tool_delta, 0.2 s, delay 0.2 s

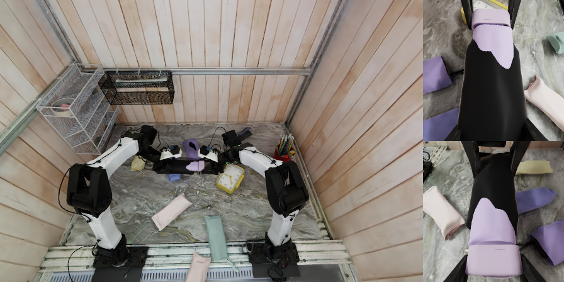R -35 741 458, -83 55 -2, -2 1 100, 52. L -172 740 455, 68 73 -4, 1 -6 -100, 57. Camera 880, 0 77 64, 100 0 0

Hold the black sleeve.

R517502512498502496459 L521499513500506505496
